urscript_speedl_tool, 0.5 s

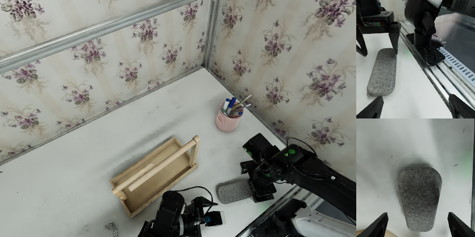R 246 695 162, -12 99 -3, 21 0 -98, 84. L 118 660 46, 91 39 11, 12 -1 -99, 90. Camera 758, 0 85 53, 100 0 0

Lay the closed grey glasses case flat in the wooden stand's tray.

speedl(in_tool([0.009, 0.001, 0.041, -0.01, 0.00, 0.00]), a=5) # right
rq_move(36) # right
speedl(in_tool([0.000, 0.000, 0.000, 0.00, 0.00, 0.00]), a=5) # left
rq_move(15) # left
